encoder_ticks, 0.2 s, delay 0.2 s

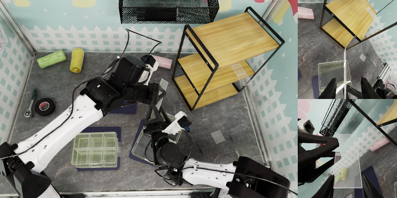R joints 60 89 29 67 55 46, 296 -62 229, 99 9 8, 12 -61 -78, 43. L joints -43 103 101 -40 16 -26, 339 -64 273, 35 -68 -64, -50 -72 48, 40. Camera -5 -3 863, 47 -5 -88, -2 -100 4
2731,3056,2378,2816,2674,2566,43,1557,3217,3202,1591,2230,1757,40

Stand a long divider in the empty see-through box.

2731,3056,2378,2816,2674,2566,0,1556,3218,3183,1601,2227,1763,40
